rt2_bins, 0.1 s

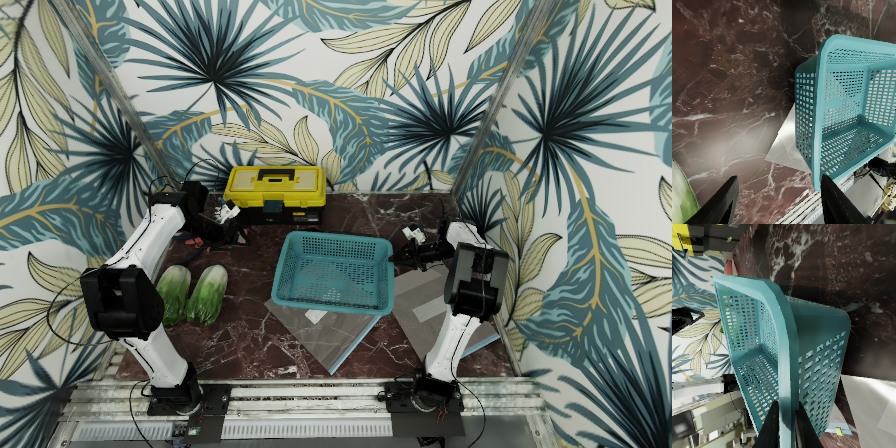R 355 -256 112, 9 86 -51, -7 -50 -86, 13. L 367 203 176, 9 -56 -82, -12 -82 55, 60. Camera -109 -63 883, 62 -2 -79, -1 -100 1

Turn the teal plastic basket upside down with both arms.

0 128 128 128 128 128 128 239 133 122 122 115 134 124 131
